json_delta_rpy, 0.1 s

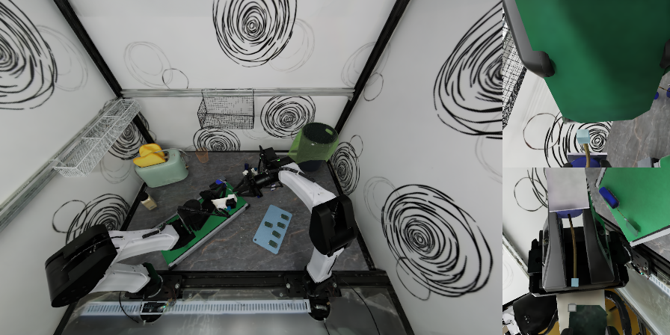R 288 -16 243, -25 90 -36, -29 -42 -86, 22. L 333 51 210, 90 -43 -6, -23 -35 -91, 19. Camera -55 -71 801, 64 0 -77, 0 -100 0

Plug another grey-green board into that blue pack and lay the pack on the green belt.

{"right": {"position": {"x": 4.2, "y": 1.0, "z": -4.5}, "rotation": {"roll": -1.2, "pitch": -0.7, "yaw": -0.7}, "grip": 0.00}, "left": {"position": {"x": -3.2, "y": -4.7, "z": 7.0}, "rotation": {"roll": -0.9, "pitch": -0.9, "yaw": -1.5}, "grip": 0.00}}
